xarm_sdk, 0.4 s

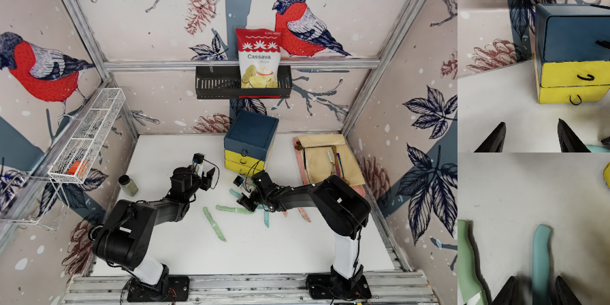R 341 7 14, 38 56 -73, 83 -56 0, 44. L 408 152 149, 86 -43 -28, -45 -89 1, 52. Camera -125 66 884, 64 0 -77, -1 -100 0
right.set_servo_cartesian([341.3, 7.2, 13.6, -179.9, -42.7, 56.1])
right.set_gripper_position(389)
left.set_servo_cartesian([408.4, 151.7, 148.6, 178.8, -73.6, -25.5])
left.set_gripper_position(466)

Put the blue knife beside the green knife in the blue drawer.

right.set_servo_cartesian([344.3, 4.5, 9.5, -180.2, -43.2, 54.8])
right.set_gripper_position(344)
